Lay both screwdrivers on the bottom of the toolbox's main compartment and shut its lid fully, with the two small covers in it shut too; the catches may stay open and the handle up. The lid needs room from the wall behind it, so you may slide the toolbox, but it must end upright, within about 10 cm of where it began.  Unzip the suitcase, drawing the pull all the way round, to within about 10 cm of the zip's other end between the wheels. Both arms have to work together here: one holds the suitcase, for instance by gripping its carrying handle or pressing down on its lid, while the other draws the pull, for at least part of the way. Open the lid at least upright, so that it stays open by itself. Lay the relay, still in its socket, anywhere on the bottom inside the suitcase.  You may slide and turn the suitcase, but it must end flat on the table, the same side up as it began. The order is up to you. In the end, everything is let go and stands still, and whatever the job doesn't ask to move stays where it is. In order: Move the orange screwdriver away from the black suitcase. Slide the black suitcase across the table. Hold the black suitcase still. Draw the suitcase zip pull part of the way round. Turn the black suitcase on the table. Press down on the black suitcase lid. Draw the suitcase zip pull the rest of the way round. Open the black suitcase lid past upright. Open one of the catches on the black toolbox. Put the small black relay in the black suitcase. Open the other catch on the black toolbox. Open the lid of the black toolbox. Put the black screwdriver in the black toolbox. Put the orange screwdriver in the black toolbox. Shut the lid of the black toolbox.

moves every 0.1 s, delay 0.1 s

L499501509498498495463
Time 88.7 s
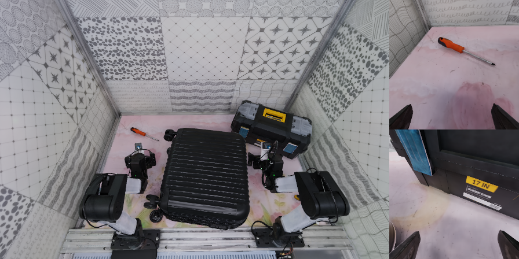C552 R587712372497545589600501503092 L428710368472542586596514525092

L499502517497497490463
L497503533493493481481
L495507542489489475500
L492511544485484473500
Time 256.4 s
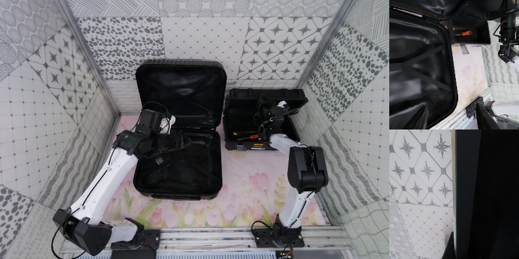C552 R587654419501483598500598517011 L491651346565565539575436483055

R481526455504501500539
R476522456500501500529
R481522457496501500538
R492521457493502500524
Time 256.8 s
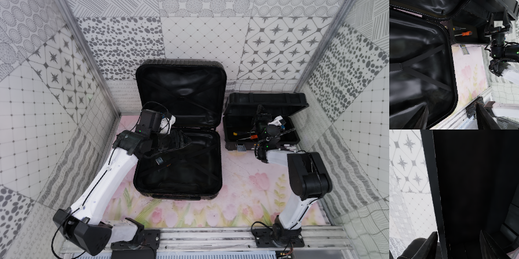C552 R581663406500484599498599516055 L491651346565565539575436483055

R501529465491503500513
R503540473489503500500
R500549483488502500500
R499552486488501500500
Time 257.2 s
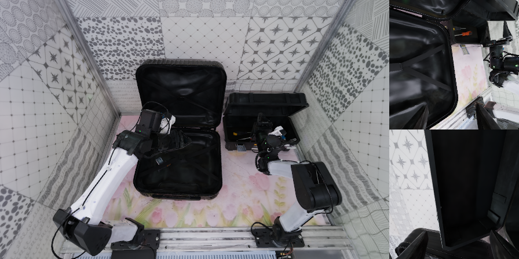C552 R580671394502492600498600508073 L491651346565565539575436483055

R499542489491501500500
R499538491492501500500
R499537492493501499500
R499536491493500499500
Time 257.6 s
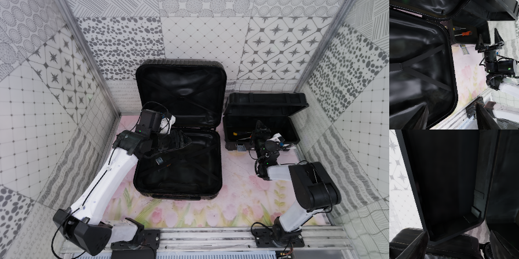C552 R580678391502498600498600502073 L491651346565565539575436483055

R499534487493500499500
R499530484493500499500
R498524481493500499500
R498518480493501499500
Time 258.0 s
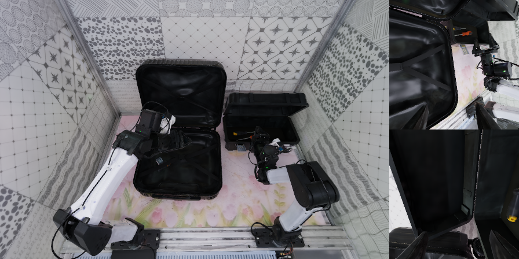C552 R580686386502504600499600496073 L491651346565565539575436483055

R498505474492501500500
R499500468489501500500
R500500461485501499500
R500507458480501499500
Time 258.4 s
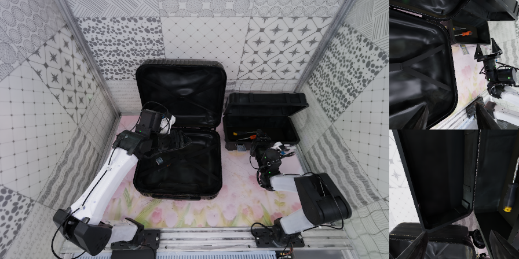C552 R579678377501504600497600496073 L491651346565565539575436483055

R500520463477501498500
R501531469476502497500
R502541482478502497500
R502540490482502497500
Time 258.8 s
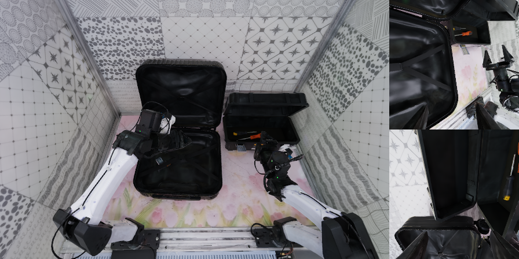C552 R579674368501514599497599486073 L491651346565565539575436483055

R502533496486502497500
R501525497490501498500
R501519498493501498500
R501516499495501498500
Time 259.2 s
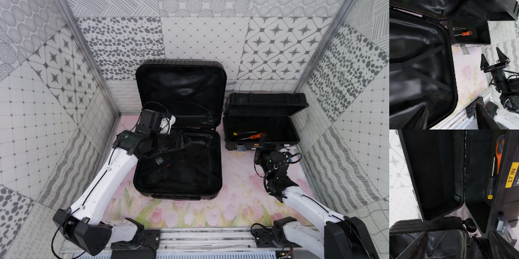C552 R579679367501522598498598478073 L491651346565565539575436483055

R500513499496501498500
R500511499496500499500
R501507499
R501505499
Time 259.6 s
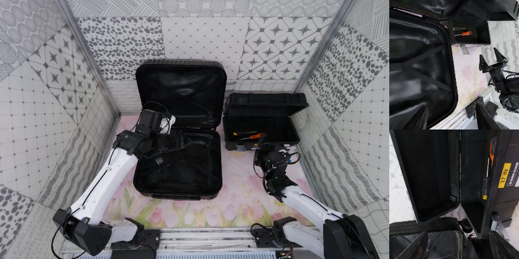C552 R579681366502525597499597475073 L491651346565565539575436483055

R501503500
hold
hold
hold
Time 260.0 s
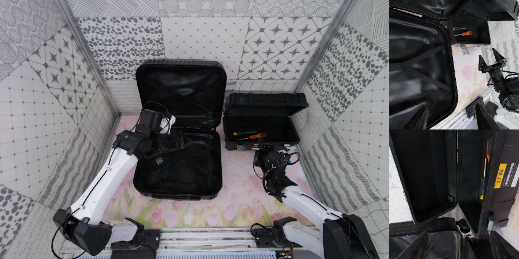C552 R579682366502526597499597474073 L491651346565565539575436483055

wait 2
R499490510507498499495
R499481519512496497495
R504470533521497497494
R507458542528497497494
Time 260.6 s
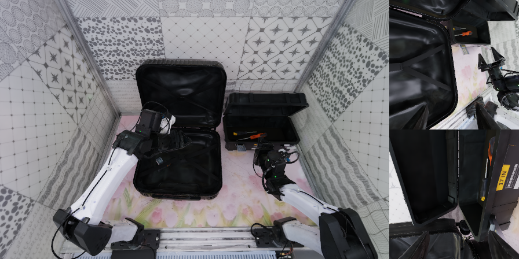C552 R580683369502524597500597476068 L491651346565565539575436483055

R510444552536498497494
R510428558543498497494
R510417561549498497494
R511415559551498496494
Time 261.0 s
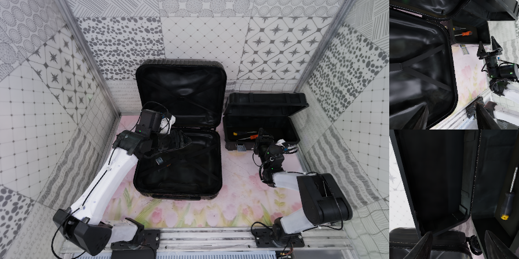C552 R585678389502499600502600501059 L491651346565565539575436483055

R508427553541497498494
R505441547529497501494
R503455539517498501494
R504470538507500502494
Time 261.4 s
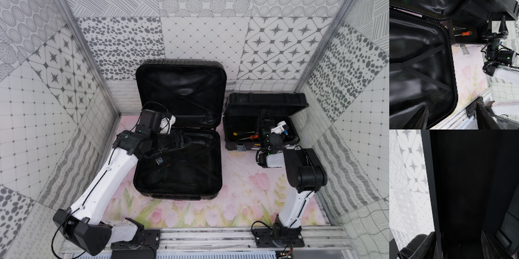C552 R587662408502468595502595532051 L491651346565565539575436483055

R504484532502501502494
R503494527498501501495
R501495515500501501494
R500491505502501501494
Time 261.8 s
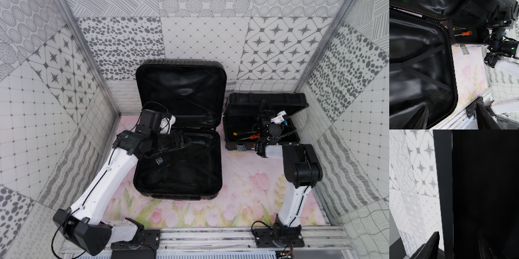C552 R588657415502465593501594535044 L491651346565565539575436483055

R500490501503501501494
R500491501503500501494
R500491501503500501494
R500491501503500501494
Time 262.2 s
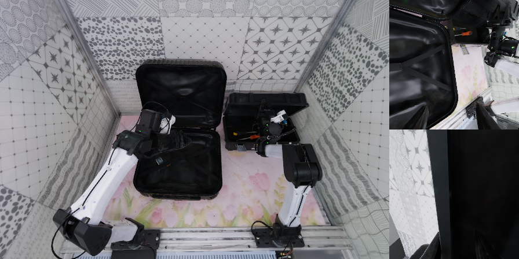C552 R587657415502465594501594535035 L491651346565565539575436483055

R500491501503500501494
R500491501503501501494
R500491501503500501494
R500493501503500500494
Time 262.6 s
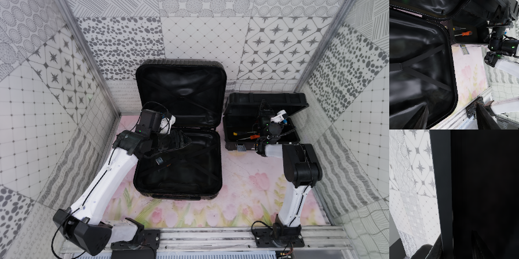C552 R588656416502464593501593536027 L491651346565565539575436483055

R500496500502500500494
R499499500501500500494
R499502500500500500494
R500502501499500500494
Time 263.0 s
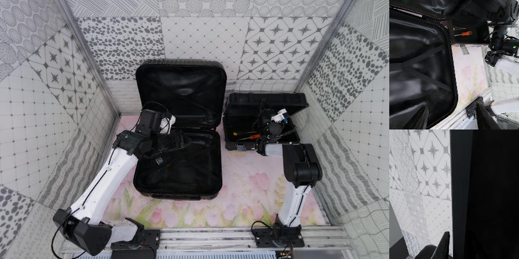C552 R588654415502462592500592538019 L491651346565565539575436483055

R501502501499500500494
R500502500499500500494
R500502500499500500495
R500502500499500500495
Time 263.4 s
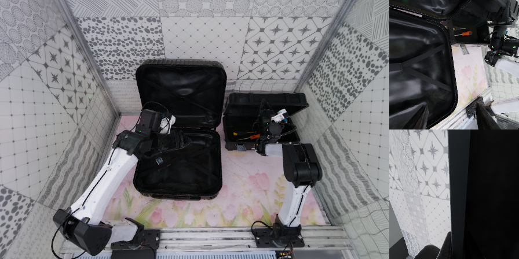C552 R588654415502462592500592538011 L491651346565565539575436483055

R500501500499500500495
hold
R500503501
R500503501
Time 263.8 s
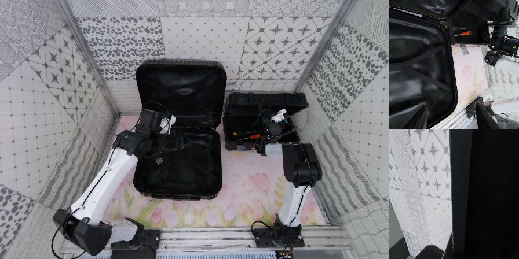C552 R588654415502461592500592539004 L491651346565565539575436483055

R500503501
R500503501
R500502501
R500502501
R500502501
R500506492
R499509483497500500500
R499515473494500500500
R499519468493501500500
R499522467491501500500
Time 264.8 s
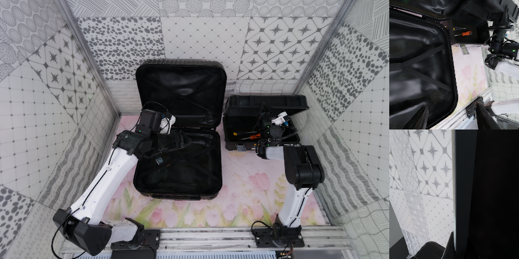C552 R588657410502465594500594535006 L491651346565565539575436483055

R499525467490501500500
R492528469486501500534
R486533472483501501534
R480532472481501501540
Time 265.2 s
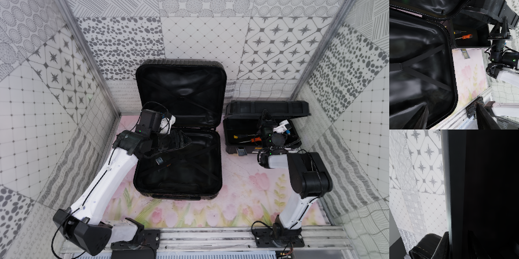C552 R587664400504476597500597524040 L491651346565565539575436483055

R478524471482500501534
R485528474484500501524
R496530479488501501508
R502533484491502502500
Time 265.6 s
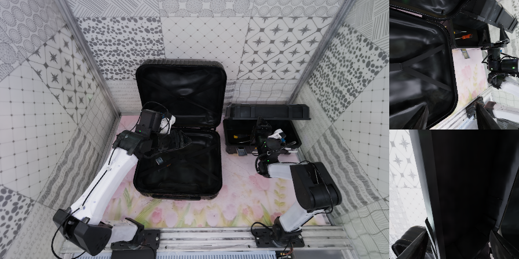C552 R580673392502494600500600506073 L491651346565565539575436483055

R501531486494501502500
R500527488495501501500
R500530489494501501500
R501531488493501500500
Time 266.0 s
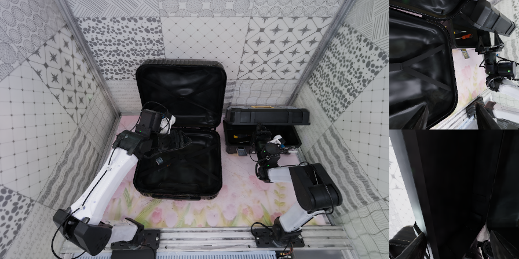C552 R581678389502497600499600503073 L491651346565565539575436483055

R500533487492501500500
R500532484491501500500
R500530482491501500500
R500525480491501500500
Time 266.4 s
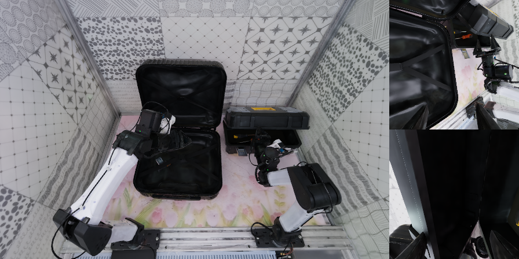C552 R580684384502501600499600499074 L491651346565565539575436483055

R500517478491501500500
R500503473491501500500
R499489468492501501500
R499482462491501501500
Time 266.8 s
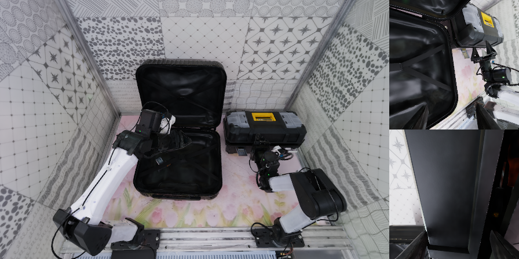C552 R580690378503513599501599487074 L491651346565565539575436483055

R498476461491501502500
R500493465488501501500
R501509471485501500500
R502517483487501500500
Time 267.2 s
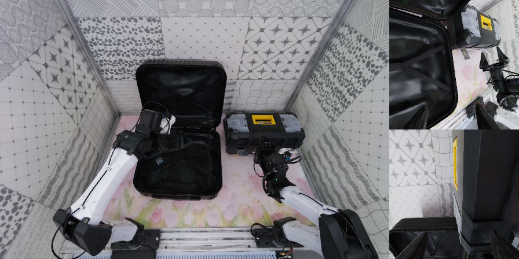C552 R580679366502518598499598482074 L491651346565565539575436483055

R501514491491501500500
R500505496497501501500
R500496499
R499491501503501501500
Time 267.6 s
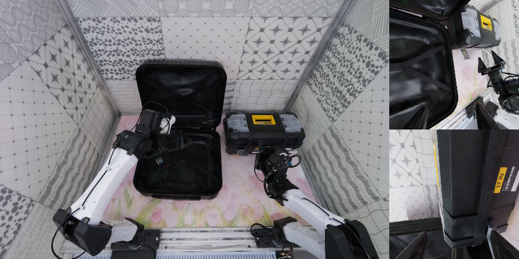C552 R580685363502529596501596471074 L491651346565565539575436483055

R500489501504501502500
R500489501504501501500
R500489501504501501500
R500491502503500501500
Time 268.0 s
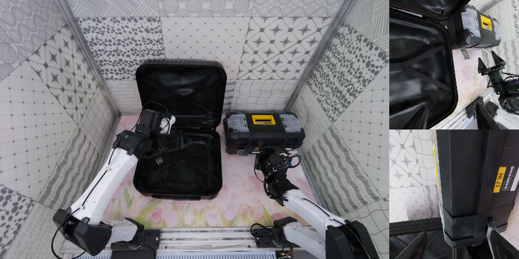C552 R580684363503528596500596472074 L491651346565565539575436483055

R499493502
R500494502
R500496501
R500497501
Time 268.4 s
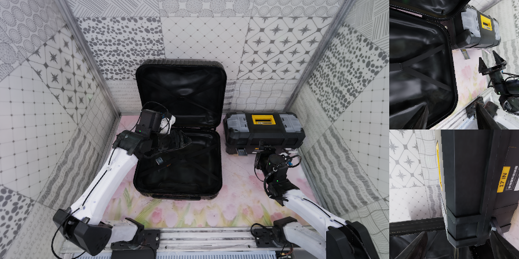C552 R580683363503526596499596474074 L491651346565565539575436483055

hold
hold
hold
hold
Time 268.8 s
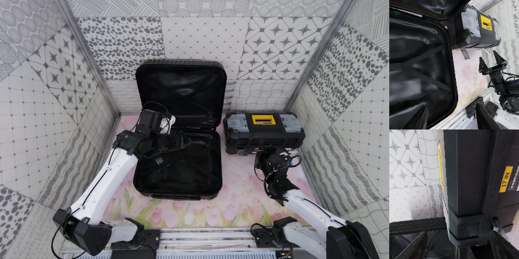C552 R580682363503526597499597474074 L491651346565565539575436483055

hold
hold
hold
hold
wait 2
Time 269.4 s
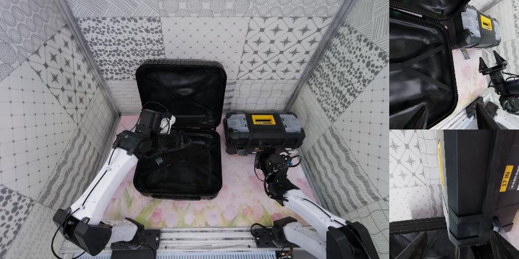C552 R580682363502526597499597474074 L491651346565565539575436483055

hold
hold
hold
hold
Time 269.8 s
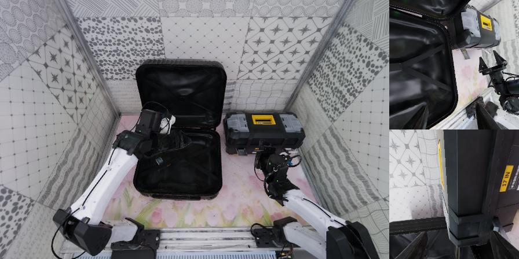C552 R580682363502526597499597474074 L491651346565565539575436483055

hold
hold
hold
hold
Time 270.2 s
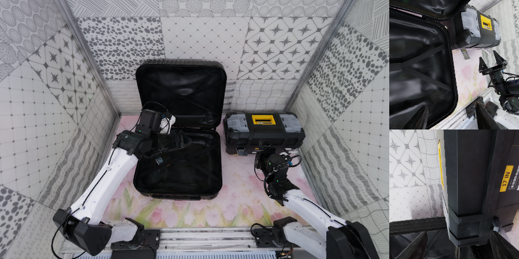C552 R580682363502526597499597474074 L491651346565565539575436483055

done
